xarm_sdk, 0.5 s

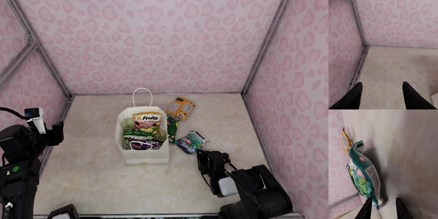R 303 -231 25, 81 24 -54, -52 -13 -84, 35. L 299 372 302, 93 8 -35, 9 -100 0, 64. Camera -116 -66 880, 64 1 -77, -1 -100 -1
right.set_servo_cartesian([303.3, -231.3, 25.1, -122.4, 0.8, -74.2])
right.set_gripper_position(324)
left.set_servo_cartesian([298.7, 372.4, 301.8, -179.6, -69.3, 4.6])
left.set_gripper_position(586)

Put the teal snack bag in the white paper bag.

right.set_servo_cartesian([329.2, -222.7, 32.0, -120.9, 0.8, -74.2])
right.set_gripper_position(332)
left.set_servo_cartesian([298.8, 372.3, 302.1, -179.6, -69.3, 4.6])
left.set_gripper_position(584)
